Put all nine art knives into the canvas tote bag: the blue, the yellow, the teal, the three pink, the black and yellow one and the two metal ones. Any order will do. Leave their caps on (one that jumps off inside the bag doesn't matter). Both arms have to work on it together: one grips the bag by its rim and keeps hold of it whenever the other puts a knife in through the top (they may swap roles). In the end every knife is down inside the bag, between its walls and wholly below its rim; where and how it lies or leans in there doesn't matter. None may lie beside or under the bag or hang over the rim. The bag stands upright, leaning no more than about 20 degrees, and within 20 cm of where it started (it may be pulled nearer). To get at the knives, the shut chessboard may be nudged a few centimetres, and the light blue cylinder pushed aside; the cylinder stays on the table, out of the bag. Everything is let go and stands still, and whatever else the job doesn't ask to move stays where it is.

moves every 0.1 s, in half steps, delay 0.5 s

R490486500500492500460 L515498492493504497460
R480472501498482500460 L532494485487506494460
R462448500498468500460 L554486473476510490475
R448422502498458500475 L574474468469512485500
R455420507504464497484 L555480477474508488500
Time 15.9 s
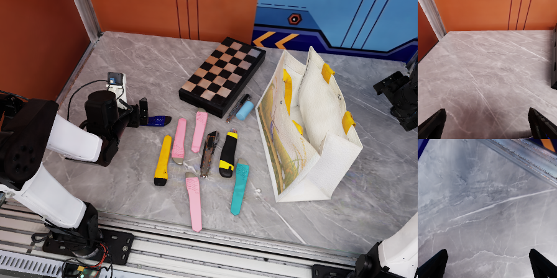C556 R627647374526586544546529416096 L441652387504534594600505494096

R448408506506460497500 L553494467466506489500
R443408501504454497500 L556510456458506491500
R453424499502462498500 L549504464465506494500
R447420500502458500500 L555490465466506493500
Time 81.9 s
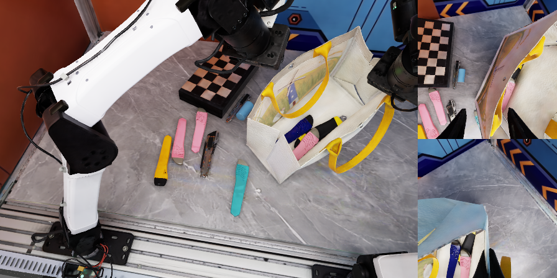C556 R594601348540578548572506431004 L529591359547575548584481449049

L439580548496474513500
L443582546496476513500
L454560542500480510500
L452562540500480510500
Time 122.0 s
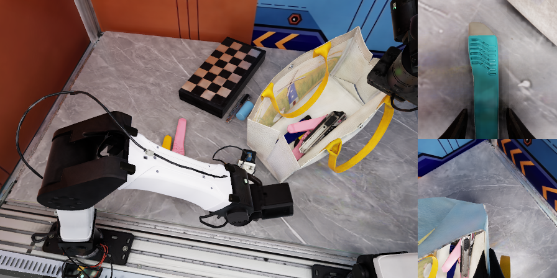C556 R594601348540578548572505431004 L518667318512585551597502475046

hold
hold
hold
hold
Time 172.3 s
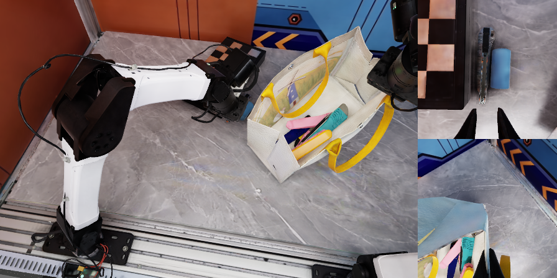C556 R594601348540578548572505431004 L516656378526586544586500449026

L496526501
L500522500
L502520500
L502524498
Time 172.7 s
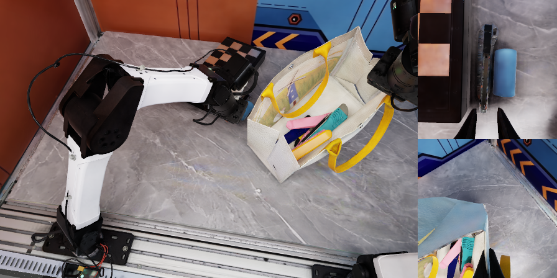C556 R594601348540578548572505431004 L516660380525586544586500449026

L499522496
L497524496
L497524496
L495522495
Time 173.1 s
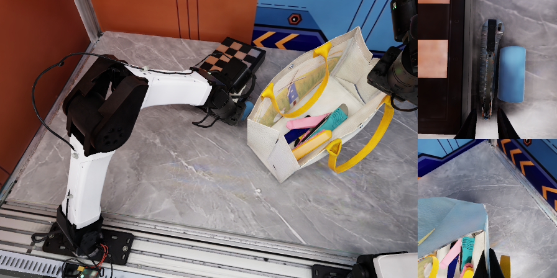C556 R594601348540578548572505431004 L515664381525586544586501449026

L495518495
L495514495
L495512495
L495512495
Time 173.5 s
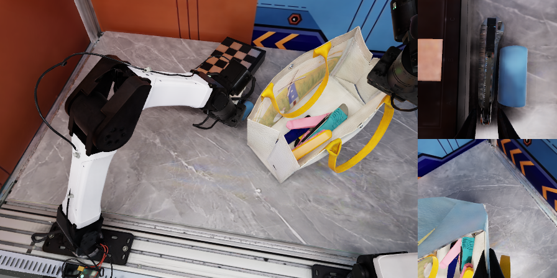C556 R594601348540578548572505431004 L515665381526586544586500449026

L495512495
L495512495
L495510497
L497508496
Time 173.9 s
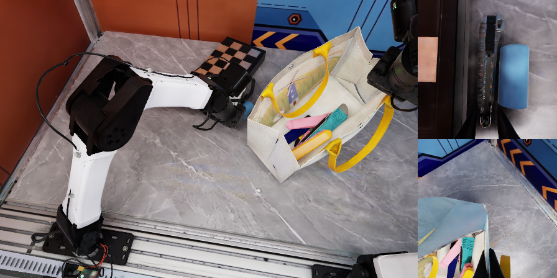C556 R594601348540578548572505431004 L515666381526586545586500449026

hold
hold
hold
L500502498498498500475
L500502498500498500475
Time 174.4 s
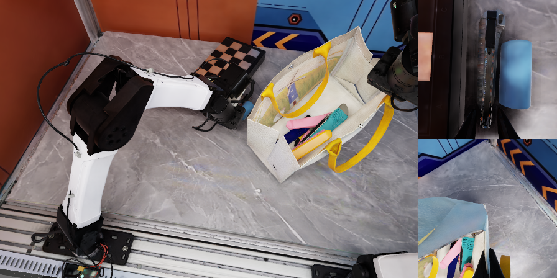C556 R594601348540578548572505431004 L515668381526586544586500449026

L500476498498498500489
L500450498498498500489
L499404494500498500489
L499360492
L504322485507502493490
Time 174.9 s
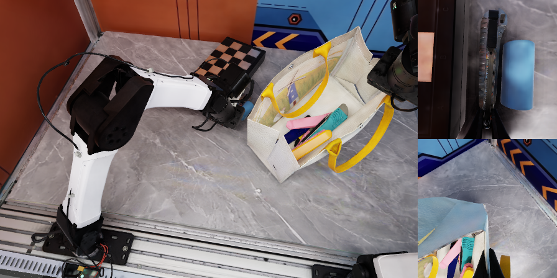C556 R594601348540578548572505431004 L515668381525586544586500449012

L511338492510502486490
L511330482514504484490
L511334468512506486490
L511324456512508486490
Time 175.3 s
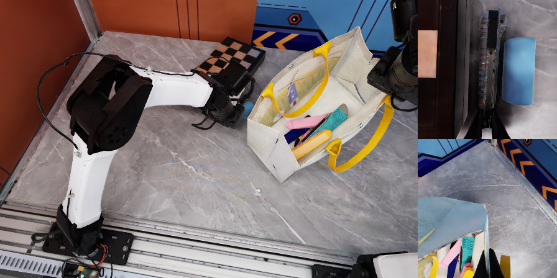C556 R594601348540578548572505431004 L514667381523588542586501449012

L513348466512506486490
L516338459514508484490
L515336453514510484490
L517324443514512484490
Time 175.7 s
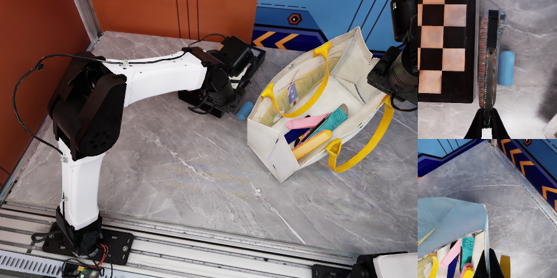C556 R594601348540578548572505431004 L513650379524587542586501449012

L515350453514510484490
L514344447513512482490
L512352439512512484490
L521342432512516484490
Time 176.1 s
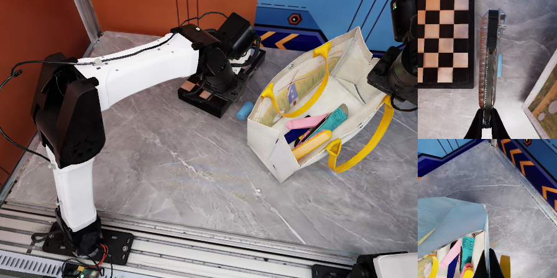C556 R594601348540578548572505431004 L513631375527586543585500447012

L537348417513522482490
L546368407512524484490
L552418410507524491490
L557450416503524495490
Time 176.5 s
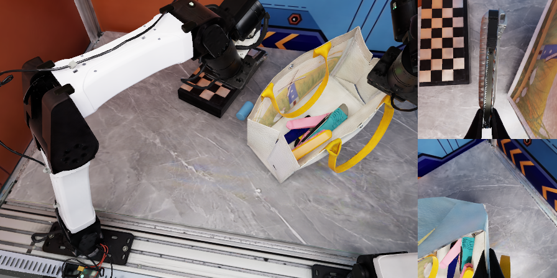C556 R594601348540578548572505431004 L516615369533584544582498442012

L551470429503520495490
L555482438503518493490
L561486441503518491490
L565482449504516489490
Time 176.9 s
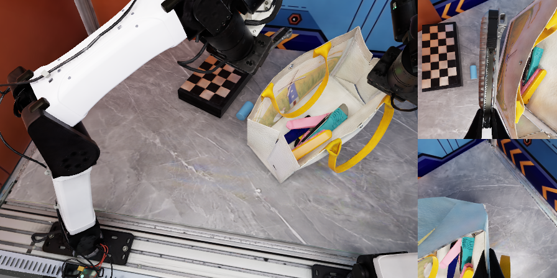C556 R594601348540578548572505431004 L521595360543578546576496435012

L569498460502512488490
L568512469500508488490
L565514477500506488490
L573522490500504486490
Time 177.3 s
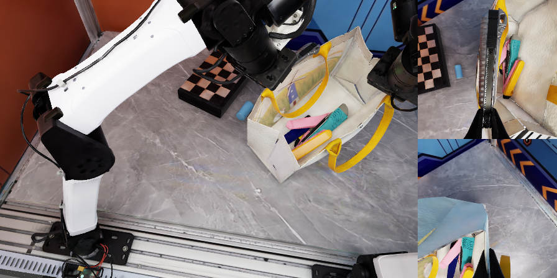C556 R594601348540578548572505431004 L531594347547579539567496426012

L579528497500502486490
L575524502502500486490
L577524510501500484490
L578518516503500481490
